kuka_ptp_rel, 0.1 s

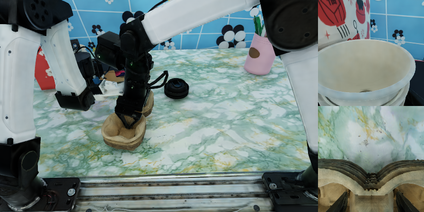R joints 63 124 96 -51 -4 -17, 206 103 52, 3 19 -98, 98 -18 0, 69. L joints -12 127 36 89 -39 -1, 451 317 87, 89 45 -4, 45 -89 -1, 94. Camera -183 27 427, 75 0 -66, -2 -100 -1

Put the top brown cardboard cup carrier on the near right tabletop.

R: GRIP(67.2)
